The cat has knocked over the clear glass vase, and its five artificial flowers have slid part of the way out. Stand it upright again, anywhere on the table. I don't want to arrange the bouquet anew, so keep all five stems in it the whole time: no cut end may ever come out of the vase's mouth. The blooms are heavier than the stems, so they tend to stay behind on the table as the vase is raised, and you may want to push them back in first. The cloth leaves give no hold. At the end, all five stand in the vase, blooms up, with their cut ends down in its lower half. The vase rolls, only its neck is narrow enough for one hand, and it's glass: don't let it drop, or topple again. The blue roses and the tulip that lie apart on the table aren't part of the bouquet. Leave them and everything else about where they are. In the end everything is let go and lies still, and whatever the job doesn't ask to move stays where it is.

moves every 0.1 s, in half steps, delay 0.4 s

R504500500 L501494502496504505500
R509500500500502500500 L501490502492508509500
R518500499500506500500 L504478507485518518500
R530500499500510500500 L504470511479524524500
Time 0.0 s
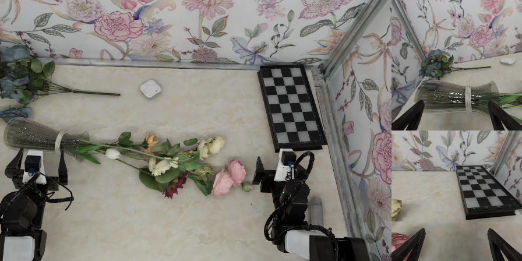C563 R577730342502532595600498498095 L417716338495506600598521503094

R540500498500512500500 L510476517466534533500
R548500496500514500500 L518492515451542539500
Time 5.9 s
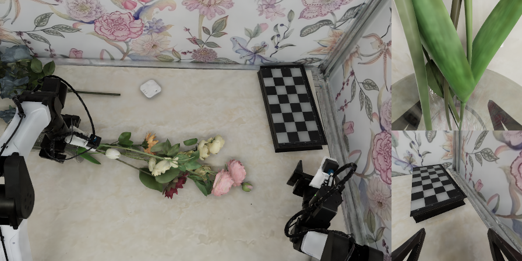C563 R607730336533532589594498466095 L424744352500600499482499402075

L500500500500500500460
L518484499
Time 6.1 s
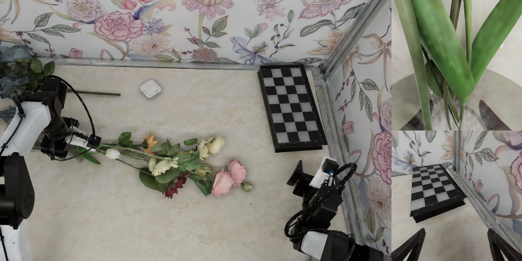C563 R607730336533532589594498466095 L424744352500600499482499402068

L536470495502498499490
L552458494503498498490
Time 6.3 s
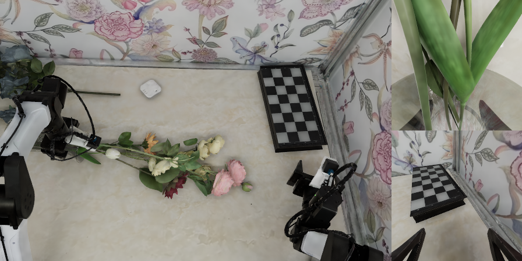C563 R607730336533532589594498466095 L424744352500600499482499402068

L562446492504498495490
L562440492505498493490
L554432494506496490490
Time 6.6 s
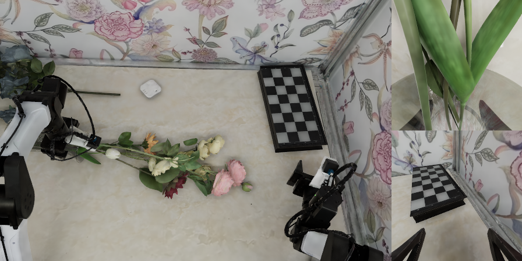C563 R607730336533532589594498466095 L424744352500600499482499402068

L551424496506496483490
L552416498506496478490
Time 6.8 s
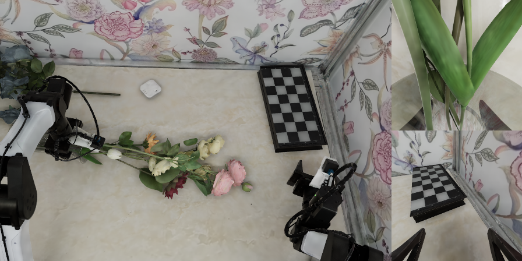C563 R607730336533532589594498466095 L429744351500600498481498402068

L550408499505496472490
L551402496504496468490
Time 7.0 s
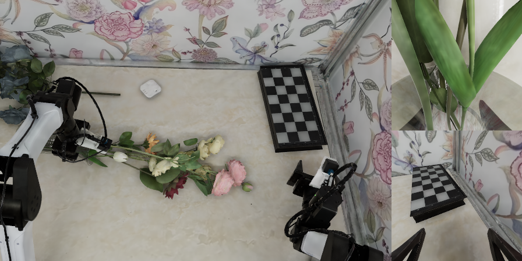C563 R607730336533532589594498466095 L433744350501600496480496402068

L549396497504494463490
L546394497505490460490
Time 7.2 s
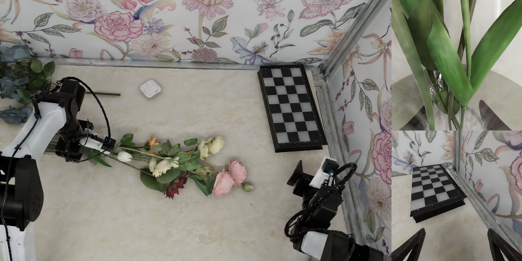C563 R607730336533532589594498466095 L436743349505600494481495402068

L545384498505482456490
L545378498504476451490
